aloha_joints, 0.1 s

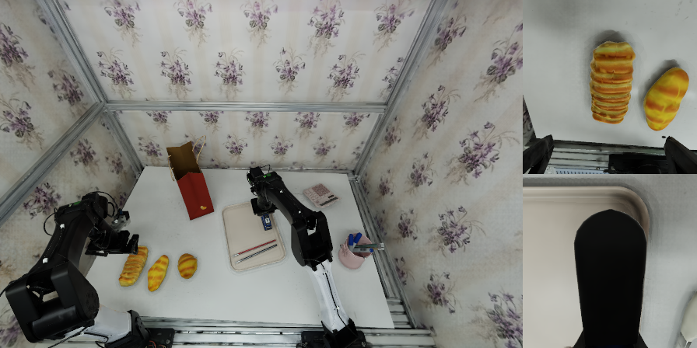R joints 27 136 123 -70 5 13, 438 -83 72, 16 -1 -99, 25 -97 5, 24. L joints 24 88 72 -75 0 22, 233 407 129, -2 0 -100, 4 -100 0, 94. Camera -87 -67 873, 68 0 -73, 1 -100 1
[0.413, 1.536, 1.255, -1.307, 0.004, 0.392, 0.99, 0.465, 2.374, 2.149, -1.221, 0.085, 0.225, 0.25]

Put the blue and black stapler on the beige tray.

[0.413, 1.536, 1.255, -1.307, 0.004, 0.392, 1.00, 0.453, 2.376, 2.041, -1.111, 0.045, 0.213, 0.14]
